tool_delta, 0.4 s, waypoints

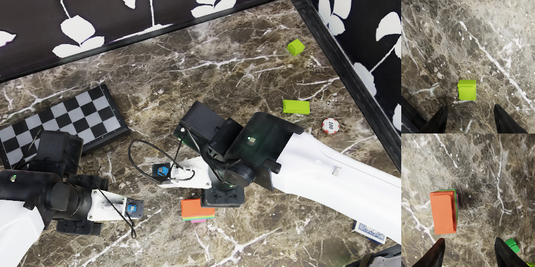R 22 624 162, -22 97 5, -4 -6 100, 59. L -196 684 127, 17 98 9, -10 11 -99, 56. Camera 763, 0 92 39, 100 0 0

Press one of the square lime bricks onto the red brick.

R404586500497500502501 L489483521502500498499
